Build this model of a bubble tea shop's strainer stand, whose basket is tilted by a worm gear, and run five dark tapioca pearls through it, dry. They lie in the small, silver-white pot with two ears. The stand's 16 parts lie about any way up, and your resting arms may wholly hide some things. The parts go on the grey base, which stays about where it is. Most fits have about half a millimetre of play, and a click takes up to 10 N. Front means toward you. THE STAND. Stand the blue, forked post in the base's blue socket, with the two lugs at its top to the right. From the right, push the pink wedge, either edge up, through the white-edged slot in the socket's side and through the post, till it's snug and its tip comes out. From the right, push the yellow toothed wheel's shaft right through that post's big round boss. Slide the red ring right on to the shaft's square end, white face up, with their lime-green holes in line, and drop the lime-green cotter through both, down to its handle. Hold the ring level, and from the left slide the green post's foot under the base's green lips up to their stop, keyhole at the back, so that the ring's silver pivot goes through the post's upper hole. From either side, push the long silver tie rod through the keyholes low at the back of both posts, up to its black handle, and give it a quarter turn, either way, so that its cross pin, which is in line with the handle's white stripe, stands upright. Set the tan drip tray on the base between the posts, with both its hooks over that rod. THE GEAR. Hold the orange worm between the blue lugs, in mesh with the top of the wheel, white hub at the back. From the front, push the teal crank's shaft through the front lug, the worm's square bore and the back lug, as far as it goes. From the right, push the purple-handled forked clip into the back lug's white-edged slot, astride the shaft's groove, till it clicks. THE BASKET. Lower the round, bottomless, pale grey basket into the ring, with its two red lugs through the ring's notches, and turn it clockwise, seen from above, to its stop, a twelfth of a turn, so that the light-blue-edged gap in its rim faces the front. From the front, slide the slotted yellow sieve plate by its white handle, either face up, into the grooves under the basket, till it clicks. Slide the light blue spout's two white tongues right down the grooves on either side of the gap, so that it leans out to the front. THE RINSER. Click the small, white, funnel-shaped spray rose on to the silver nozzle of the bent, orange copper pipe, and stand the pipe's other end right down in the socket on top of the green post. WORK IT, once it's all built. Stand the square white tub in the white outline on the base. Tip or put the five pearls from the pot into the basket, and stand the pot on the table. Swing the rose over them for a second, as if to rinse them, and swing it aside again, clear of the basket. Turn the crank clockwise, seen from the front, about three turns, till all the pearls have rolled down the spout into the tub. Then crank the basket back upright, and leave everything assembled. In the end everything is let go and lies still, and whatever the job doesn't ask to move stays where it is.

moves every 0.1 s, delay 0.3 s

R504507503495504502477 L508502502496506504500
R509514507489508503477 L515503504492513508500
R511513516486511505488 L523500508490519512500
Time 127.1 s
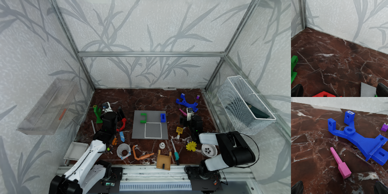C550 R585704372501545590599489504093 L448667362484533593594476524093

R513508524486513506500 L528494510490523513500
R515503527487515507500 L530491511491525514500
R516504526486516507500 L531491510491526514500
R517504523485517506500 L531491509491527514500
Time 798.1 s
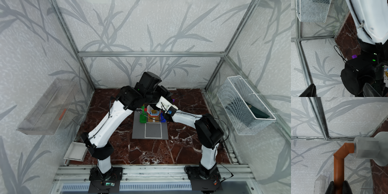C550 R501658391427501569502600501012 L533618346571558540456581460061

hold
R500502500
R500502500
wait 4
R500503500
R500505500
R500505500
R499505500
R499505500
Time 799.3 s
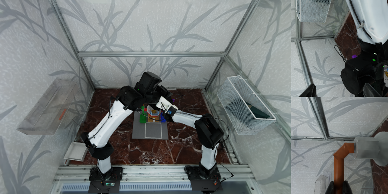C550 R501658391427501569501600500012 L533618346571558540456581460061

R499505500
R500505501
R500505501
R500505501
R499505500
R500505500
R500505500
R500504501
R500504500
R499504500
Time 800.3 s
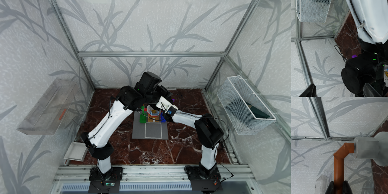C550 R501658391427500569501600501012 L533618346571558540456581460061

R500504500
R500504500
R500504501
R500504500
R500504500
R500504500
R500504500
R500504500
R499504500
R500504500
R500504500
R500504501
R500504500499500499540
R500503500499500499540
R500501500499500500533
R501484499503500503506
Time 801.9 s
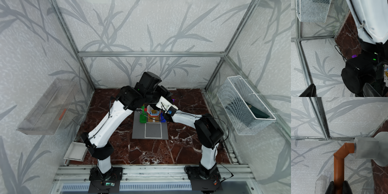C550 R501658391427500569501600501017 L533618346571558540456581460061

R501483499503500503500
R501482499504500503500
R500483499503500503500
R501483499503500503500
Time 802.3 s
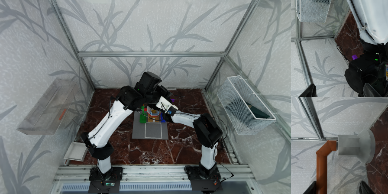C550 R501663391428506569504600497056 L533618346571558540456581460061

R501483499503500503500
R501483499503500503500
R500484499503500503500
R500484499503500503500
R508483492504499503500 L489497495498499501500
R514482485504499503500 L479495490496497502500
R515488484502499502500 L465489489494492501500
R512497488498500500500 L456484488493487499500
R507506496497500498500 L461484489494488498500
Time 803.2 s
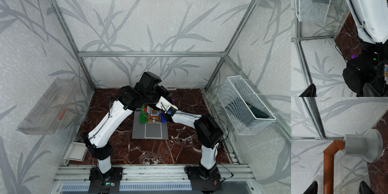C550 R501660390427503569503600499056 L532619346570559539456580460061

R504509499494500497500 L458483488495486496500
R502508501493500495500 L457485488494484495500
R502504501492501495500 L456489490493482495500
R500485503494500496500 L456491489492481495500
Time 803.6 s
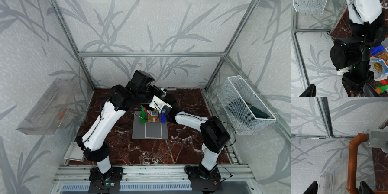C550 R505653387427499568500600502056 L522615343567561542460578451061

R499470504496500496500 L456494488492481495500
R498465505497500497500 L458498489492482496500
R500466502498499496500 L459500488492482496500
R501471499498499494500 L460500488493482495500
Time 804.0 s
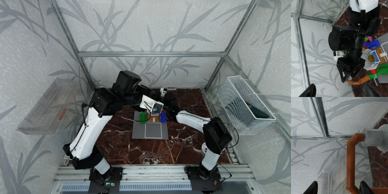C550 R505651387427505568504600497056 L509610340563559550473577443061

R501476498498498492500 L462502489493482495500
R504480498501497488500 L460503490492479494500
R508482497504496484500 L458504491492477492500
R511493498506496480500 L458507493491475491500
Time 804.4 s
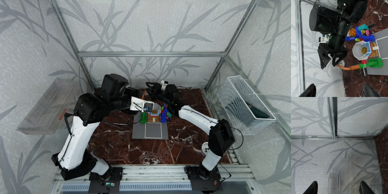C550 R504635388427503568504600499056 L497608336557559557488575435061

R512502497507495477500 L459509495491474491500
R512514497508494475500 L463509497492474490500
R512521498507492474500 L465512499492474490500
R513526498508491473500 L466513500493474490500
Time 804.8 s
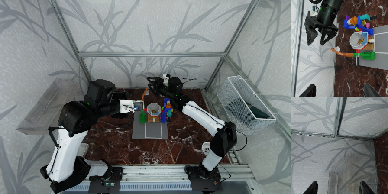C550 R507626387426507566515599505056 L485608333549559565508571430061

R514527497508490473500 L467512501494474489500
R514530495509488473500 L468512502495474489500
R514532494509487474500 L469512503495473489500
R515532493509486475500 L470512503496473488500
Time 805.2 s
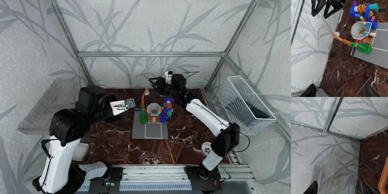C550 R512629387425519563536592515056 L474612331537560570532563429061

R516532492509485476500 L471512503497473488500
R515531490509484478500 L472512503498474489500
R513529490508484480500 L476510503499477490500
R511526489506486483500 L479508504500480491500
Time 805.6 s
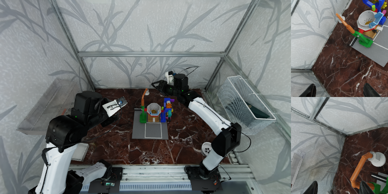C550 R517636387425530558552581525056 L466616331526562574552555435061

R506520491503489488500 L486504505501486494500
R505518491502491491500 L489502504501488495500
R505516492502491492500 L490502504502490496500
R505516493502492493500 L489504503501490496500
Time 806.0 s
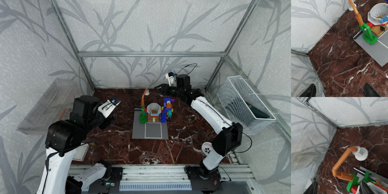C550 R523643385424541551563567540056 L457621330514564576571547448061

R506517493501492493500 L489504503501490497500
R505517493501493493500 L490502503502491497500
R505518493500493493500 L490503503502491497500
R505517493500493494500 L490503503502491497500
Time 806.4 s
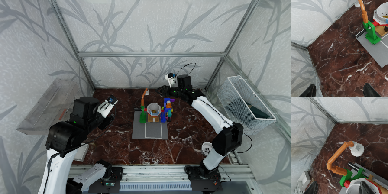C550 R524645384424544548564561547056 L455622330510564576577543453061

R503515494499495496500 L492500503502493498500
R502514495498496497500 L495499503502495499500
R500513495497497498500 L496499504502496500500
R500513495496497498500 L497498503502497500500
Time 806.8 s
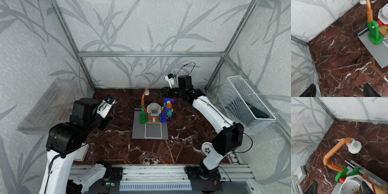C550 R526646383424546545564556552056 L453624330507564576581541459061

R500512496496498498500 L497499503502498500500
R500512496496498499500 L498498503
R500510497497499499500 L498499503
R500509498 L498499502
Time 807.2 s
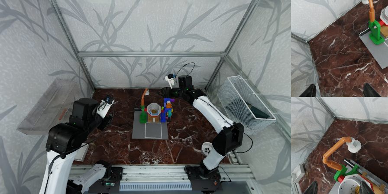C550 R526647383423546544564555554056 L452624330505564577583540461061

R500507499
R500504500
R500502501
R500502501
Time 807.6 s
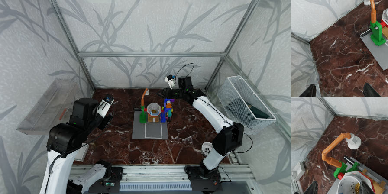C550 R526649382423548543564555553056 L452624331505563577583541462061

R500502501
R500502501
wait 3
R507509497503494496500 L493507499499493497500
R514517492505488491500 L484513498498485495500
R520522487507483488500 L478519497498479492500
R521524482508479487500 L475519497499475490500
